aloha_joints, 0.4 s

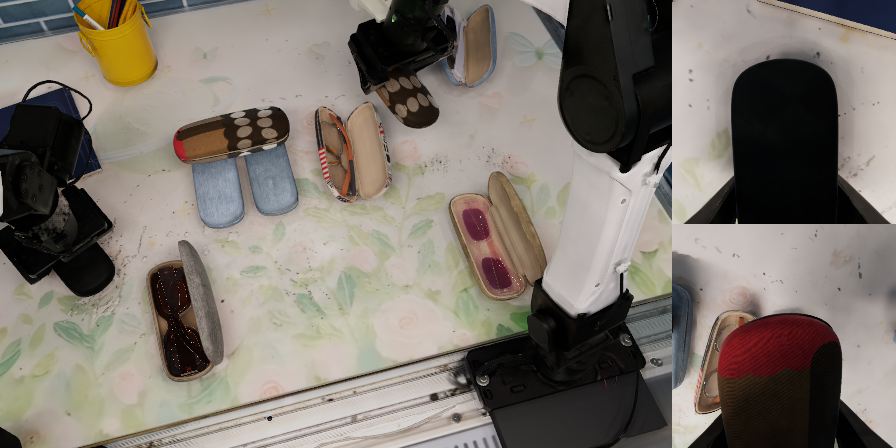R joints 13 105 87 -59 -1 -4, 385 -215 132, 21 10 -97, 27 -96 -4, 62. L joints -19 94 48 -31 -15 -47, 297 243 28, 28 17 -94, 49 -87 0, 62. Camera -143 -11 694, 50 -12 -86, -25 -97 -1
[-0.338, 1.637, 0.829, -0.540, -0.253, -0.828, 0.70, 0.221, 1.832, 1.523, -1.027, -0.019, -0.061, 0.70]

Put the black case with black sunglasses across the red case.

[-0.338, 1.637, 0.829, -0.540, -0.253, -0.828, 0.50, 0.394, 1.903, 1.628, -1.064, 0.047, -0.291, 0.51]
